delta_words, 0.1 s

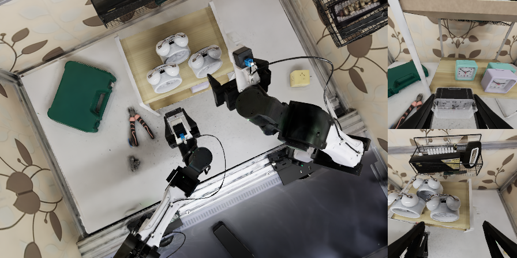R 87 658 179, -42 52 74, 89 6 46, 94. L -56 892 89, -39 19 90, 92 -1 40, 59. Camera 1104, 0 100 5, 100 0 0

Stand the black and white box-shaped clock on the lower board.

R left 4 down 11 near 1 tipnear 2 ccw 1 tipright 2 open 1 L right 7 up 10 away 3 tipnear 1 cw 3 tipleft 1 close 41
